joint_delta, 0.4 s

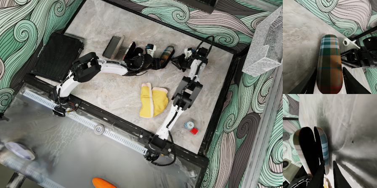R joints -3 146 116 -53 -52 10, 510 -197 21, 12 78 -61, -11 -60 -79, 19. L joints -45 137 90 19 -12 -53, 468 -127 48, 75 -48 -47, -8 -76 65, 59. Camera 6 -217 1010, 22 11 -97, 43 -90 0

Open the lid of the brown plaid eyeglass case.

R555497586407681526499 L521504408720584340483
